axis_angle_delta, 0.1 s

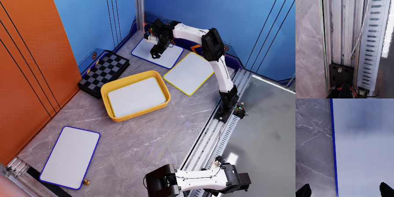R 500 -381 98, 35 -8 -93, 1 -100 9, 86. L -52 178 104, 39 -14 -91, -92 -4 -38, 0. Camera -39 547 1175, 31 -47 -83, -84 -54 -1

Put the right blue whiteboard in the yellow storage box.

right position: -2.0 -1.0 -3.3; rotation: -0.53 0.82 0.22 7.3; gripper: 8.7
left position: 0.0 0.0 0.0
